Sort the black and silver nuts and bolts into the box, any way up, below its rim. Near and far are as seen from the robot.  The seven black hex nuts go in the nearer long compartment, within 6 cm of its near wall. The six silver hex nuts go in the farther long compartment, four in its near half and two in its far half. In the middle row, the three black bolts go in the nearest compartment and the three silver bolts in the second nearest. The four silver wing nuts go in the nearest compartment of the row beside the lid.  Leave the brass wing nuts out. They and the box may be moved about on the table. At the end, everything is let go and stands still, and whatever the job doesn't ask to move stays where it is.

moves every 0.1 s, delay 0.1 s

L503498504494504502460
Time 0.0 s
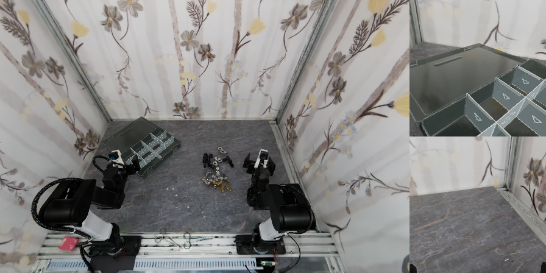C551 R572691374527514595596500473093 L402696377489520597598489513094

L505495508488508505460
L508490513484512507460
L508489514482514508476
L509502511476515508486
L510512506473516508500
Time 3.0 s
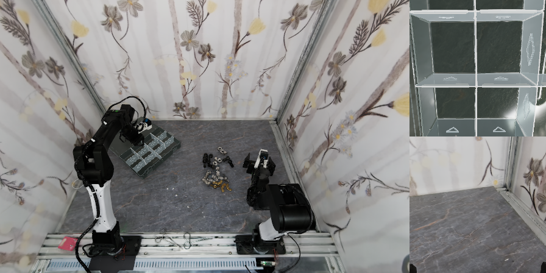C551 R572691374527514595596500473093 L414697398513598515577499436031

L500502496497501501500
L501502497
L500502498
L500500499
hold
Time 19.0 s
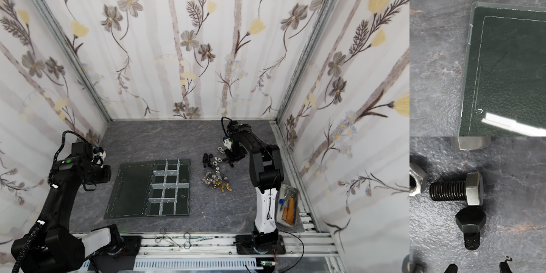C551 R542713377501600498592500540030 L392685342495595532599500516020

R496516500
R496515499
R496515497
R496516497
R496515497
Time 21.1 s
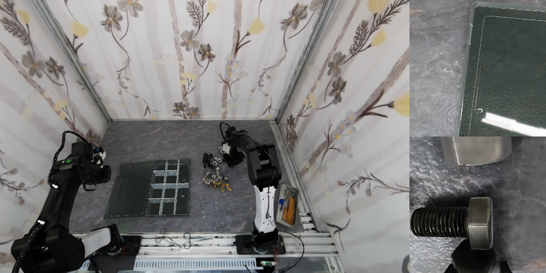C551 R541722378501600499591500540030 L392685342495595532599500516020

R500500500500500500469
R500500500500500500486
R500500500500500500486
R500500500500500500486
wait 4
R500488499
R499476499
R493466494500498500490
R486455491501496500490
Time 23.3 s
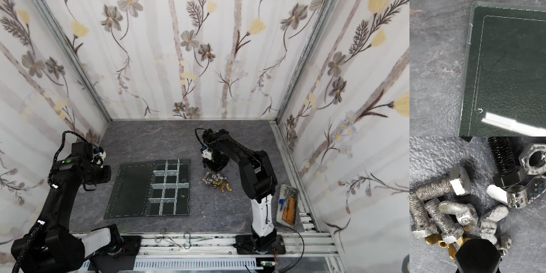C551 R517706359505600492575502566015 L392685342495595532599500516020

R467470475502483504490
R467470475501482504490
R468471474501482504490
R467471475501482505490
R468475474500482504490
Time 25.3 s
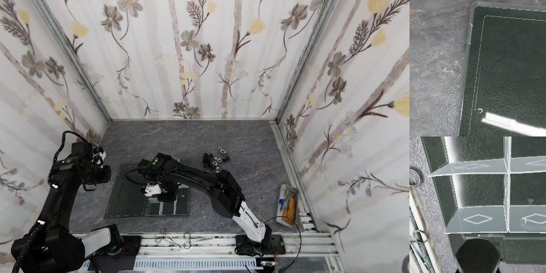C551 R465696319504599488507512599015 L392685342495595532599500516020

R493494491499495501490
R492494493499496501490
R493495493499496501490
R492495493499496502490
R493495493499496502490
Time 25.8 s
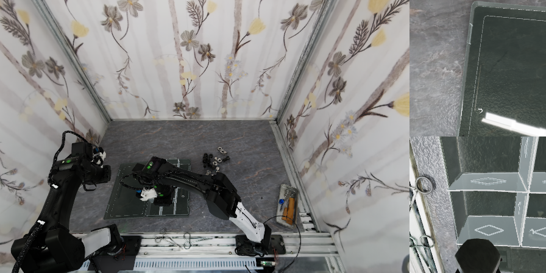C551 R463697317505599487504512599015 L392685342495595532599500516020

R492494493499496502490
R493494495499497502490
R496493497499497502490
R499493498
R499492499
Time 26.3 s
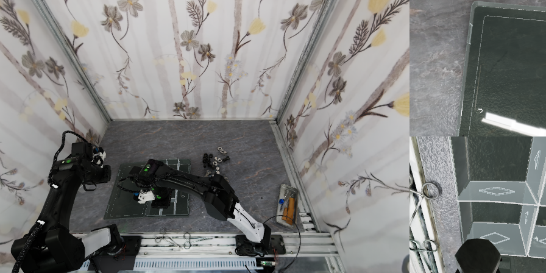C551 R461697315505599487501513599015 L392685342495595532599500516020

R499492499
R499493499
R499494499
R500496499
R501497500
hold
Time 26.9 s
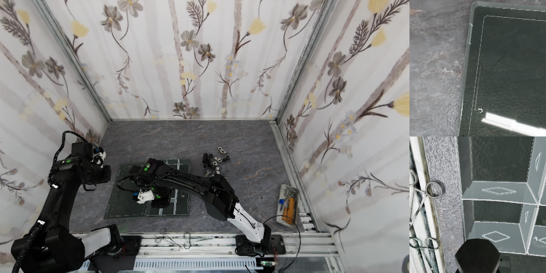C551 R460696315504599486499514599015 L392685342495595532599500516020

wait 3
R500507501
R501516501500501499490
R502524501
R502526502
R500526503
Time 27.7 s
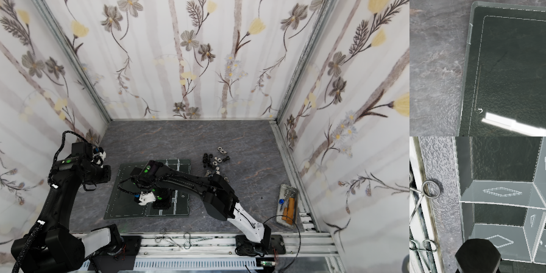C551 R462702314508599485500515599015 L392685342495595532599500516020

R497524503501500502490
R496515503501500503490
R495514502501500503490
R497515501
R499517500
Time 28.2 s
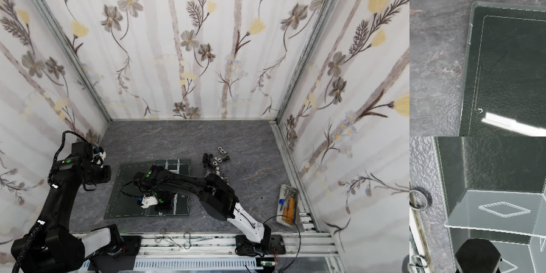C551 R462709314507599485499515599015 L392685342495595532599500516020

R499513500
R498511500
R498511500
R500513499
R501514499
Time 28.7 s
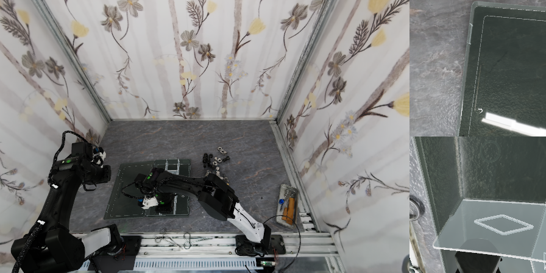C551 R461712314506599486499515599015 L392685342495595532599500516020

R501514499
R500513500
R500510500
R501508500
R502508499
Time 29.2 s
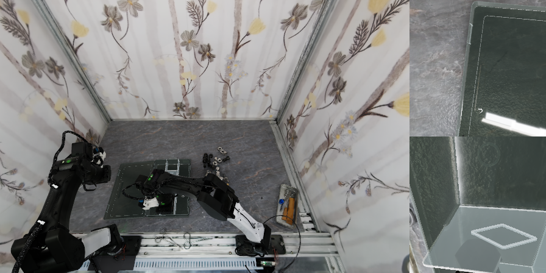C551 R461714315505599486499514599015 L392685342495595532599500516020

R503508499
R503507499
R502506499
R501504500
R500502500
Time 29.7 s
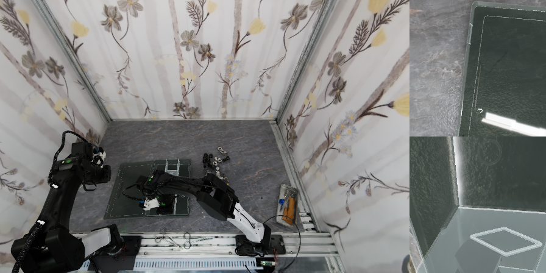C551 R461716314506599486499514599015 L392685342495595532599500516020

hold
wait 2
R500501500500500500514
R500501500500500500505
hold
hold
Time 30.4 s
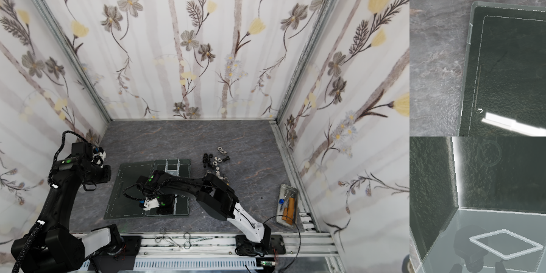C551 R461716314505599486499515599020 L392685342495595532599500516020

hold
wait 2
R501489501
R502477503
R501463503
R500453502
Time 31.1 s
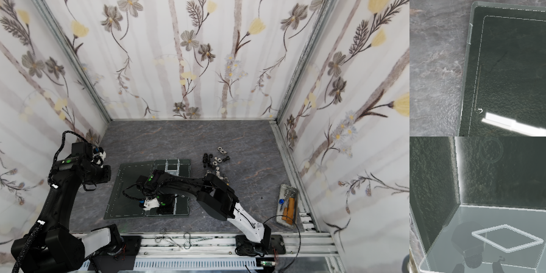C551 R461713314506599485499515599020 L392685342495595532599500516020

R506454505501502499500
R515459508500504497500
R526468517501512496500
R533473526502519496500
R535476530503524497500
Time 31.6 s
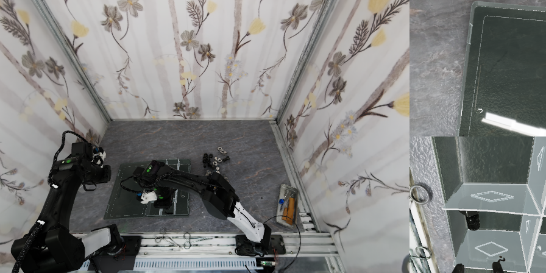C551 R464703319507599484508515599020 L392685342495595532599500516020

R535475530505525498500
R531476528506526498500
R529479527506526498500
R527483526506526498500
R527485525506527498500
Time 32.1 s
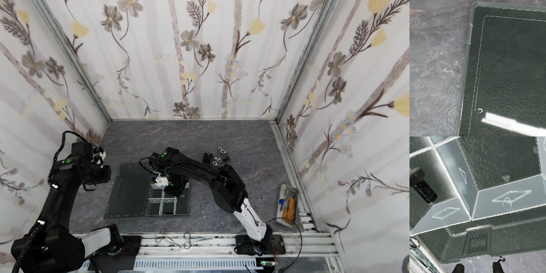C551 R474700328506598484538513592020 L392685342495595532599500516020

R525484525507527499500
R523484526508527499500
R522484526508527500500
R522485526508527499500
R522485526508527499500
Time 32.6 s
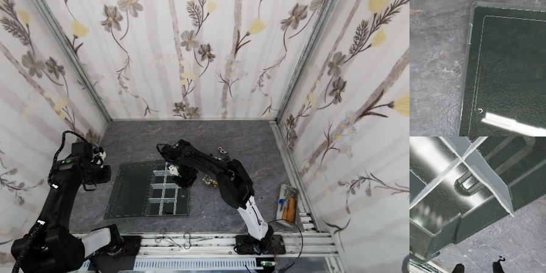C551 R484700337506598484567508574020 L392685342495595532599500516020

R522485526508527499500
R522486525508527499500
R522486525508527499500
R522486525508528499500
R522486524509528499500
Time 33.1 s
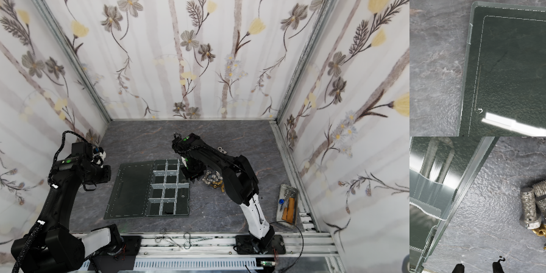C551 R492700346505599485590502544020 L392685342495595532599500516020

R522487524509528499500
R522487525509527499500
R522487526508527499500
R523487526508528498500
R523488525508528498500
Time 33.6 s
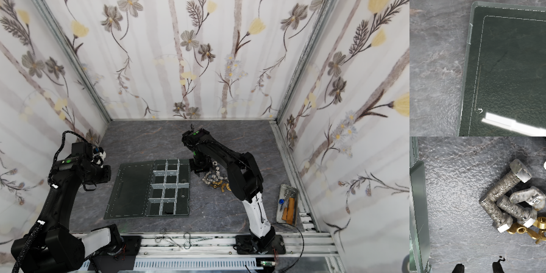C551 R500701354503599487599499510020 L392685342495595532599500516020

R523489525508528498500
R523490526508527498500
R524490526508528498500
R524492527507528497500
R524493527507528497500
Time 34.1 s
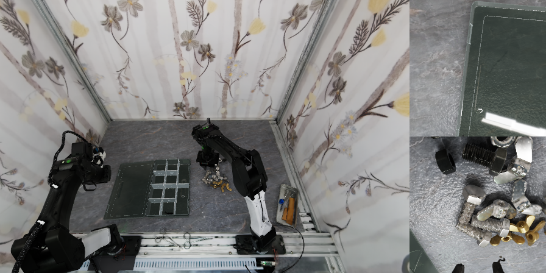C551 R507701361501599489598497479020 L392685342495595532599500516020

R524494528507528497500
R524495530507528497500
R525497532507528497500
R525499533506528497500
R527501533506528497500
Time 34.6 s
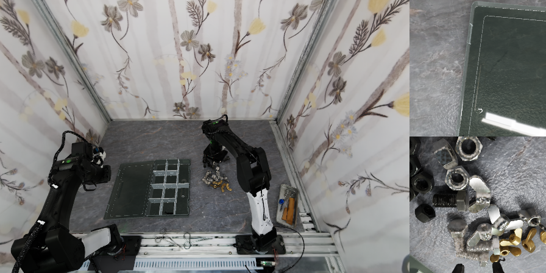C551 R517701370499600492582496443020 L392685342495595532599500516020

R528501534506527497500
R527502532506525496500
R524501530505522496500
R520500526505518496500
R515498519505513497500
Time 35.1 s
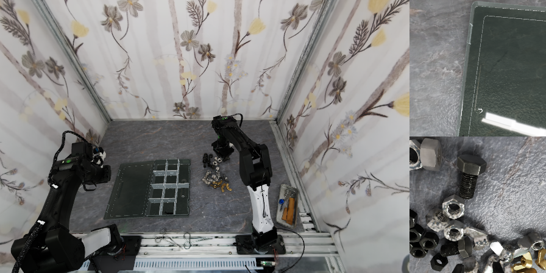C551 R525705380498600494561497421020 L392685342495595532599500516020

R514499515504510497500
R513499514504508497500
R512501514504507497500
R512501515504507497500
R512500515504507497500
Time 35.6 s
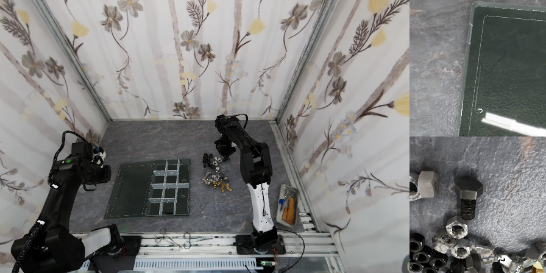C551 R528706382497600495554497416020 L392685342495595532599500516020

R512500514504506497500
R511500514504506497500
R509498512504504497500
R508496510504503497500
R507495509504502497500
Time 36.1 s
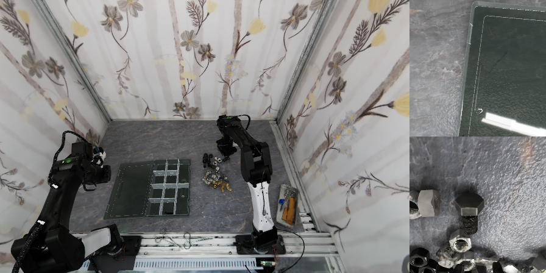C551 R530709384497600495548497412020 L392685342495595532599500516020

R507494509504501497500
R507494508504501497500
R507494508503501497500
R506495507503501497500
R505496505502501497500
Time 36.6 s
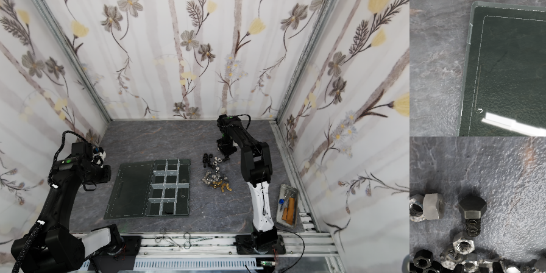C551 R530707386498600498547499412020 L392685342495595532599500516020

R503499501
hold
hold
R500501497
R500501497
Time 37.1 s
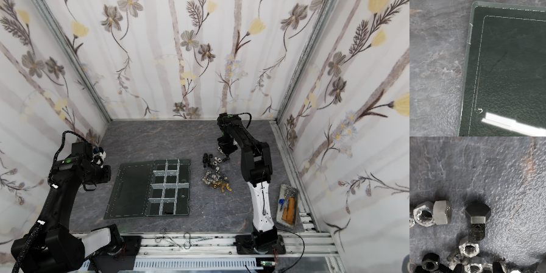C551 R531707387500600499547499412020 L392685342495595532599500516020

R500501498
hold
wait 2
R498513500500499501509
R498523500500499501509
R498526500500499500505
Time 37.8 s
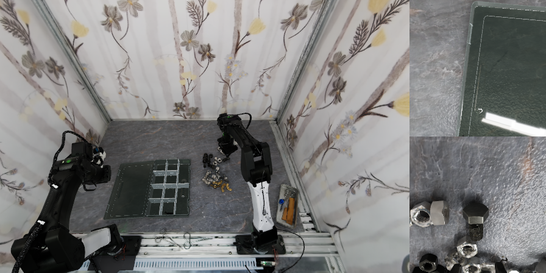C551 R532709386501600498547498412028 L392685342495595532599500516020

R497526502
R496521504
R497518504
R498516503
R498514503
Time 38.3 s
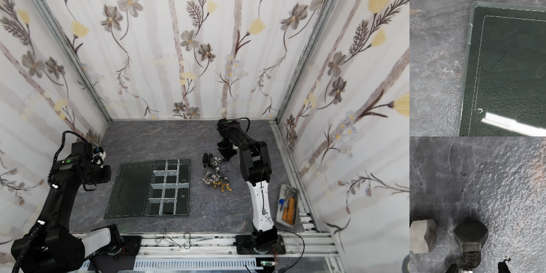C551 R532717386501600497547497412028 L392685342495595532599500516020

R498511502
R498510502
R498511501
R499512500
R499513500
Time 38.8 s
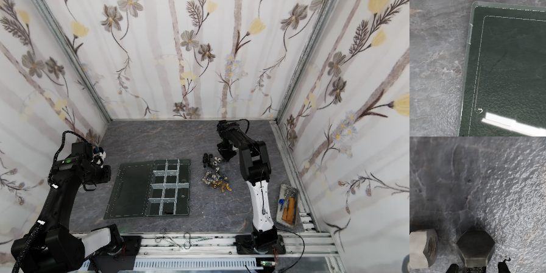C551 R532719387501600498547498412028 L392685342495595532599500516020

R499510500
R499507500
R499505500
R499504499
R498503499
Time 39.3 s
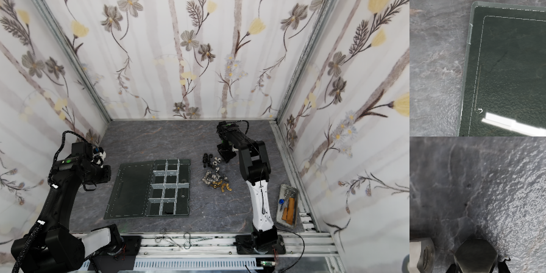C551 R532721387501600498547498412028 L392685342495595532599500516020

R499504499
R499503499
hold
hold
hold
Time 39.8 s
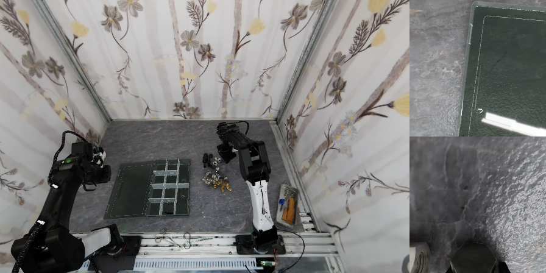C551 R532722386501600498547498412028 L392685342495595532599500516020

hold
R499499501500500501471
R500499500500500501471
R500499500500500501486
R499499499500500501486
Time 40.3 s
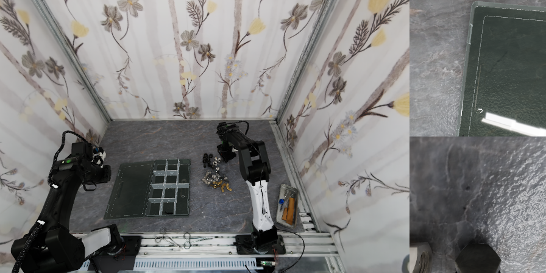C551 R532722387501600498547498412015 L392685342495595532599500516020

R499499499500500501486
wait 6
R499488499
R498476499
R493465493500496500490
R488455490502492499490
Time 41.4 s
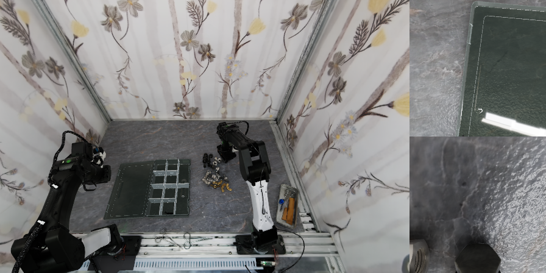C551 R531722385500600497547497412015 L392685342495595532599500516020

R480452485505485499490
R474450481508479500490
R473456479508475499490
R477466477507473498490
R479475479507473497490
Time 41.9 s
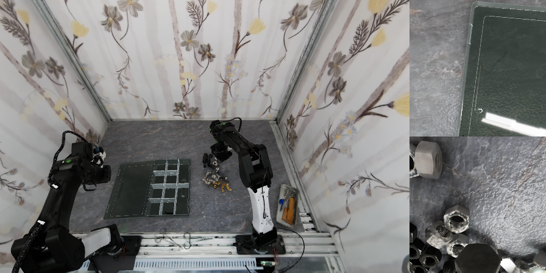C551 R522709378499600500564501423015 L392685342495595532599500516020

R481479480507473496490
R481479484509473496490
R480477488511472496490
R481478489511472496490
R482479490511473496490
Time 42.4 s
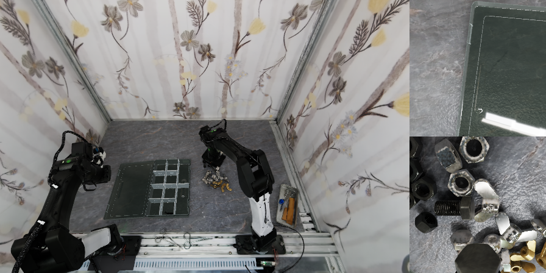C551 R511705366501600503588501453015 L392685342495595532599500516020

R482480490511473496490
R482481490511473496490
R482481491512473496490
R481481491512473496490
R481482492512473495490
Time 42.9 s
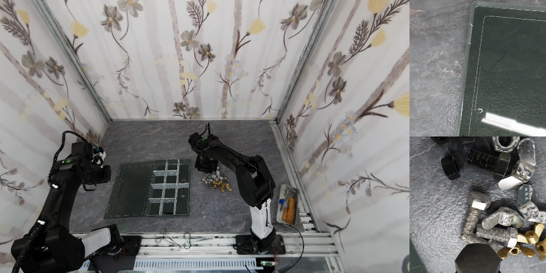C551 R503703357503600508599499487015 L392685342495595532599500516020

R480482492512473495490
R480482492511473495490
R481482492511473495490
R481482492511473495490
R481483491511473495490
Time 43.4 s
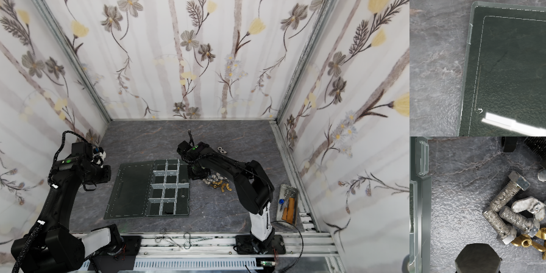C551 R495702349504599515597493522015 L392685342495595532599500516020

R480483491511473495490
R479483491511474495490
R479483491512474494490
R478483491512474494490
R477483491511474494490
